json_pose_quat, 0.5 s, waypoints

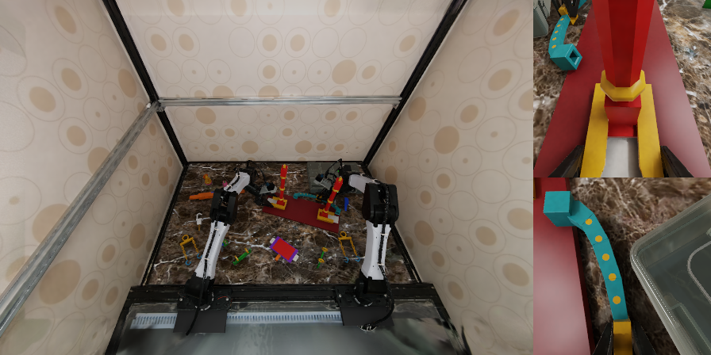R 467 -233 23, 16 59 -79, 82 -52 -23, 12. L 448 25 22, -27 -81 -52, -95 32 0, 58. Camera -126 71 897, 65 -2 -76, -2 -100 0
{"right": {"position": [0.467, -0.233, 0.023], "rotation": [0.242, -0.845, -0.426, -0.215], "gripper": 0.012}, "left": {"position": [0.448, 0.025, 0.022], "rotation": [0.398, 0.506, -0.709, 0.288], "gripper": 0.058}}

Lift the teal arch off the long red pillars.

{"right": {"position": [0.470, -0.233, 0.055], "rotation": [0.241, -0.840, -0.428, -0.230], "gripper": 0.000}, "left": {"position": [0.441, 0.047, 0.037], "rotation": [0.375, 0.505, -0.711, 0.315], "gripper": 0.044}}
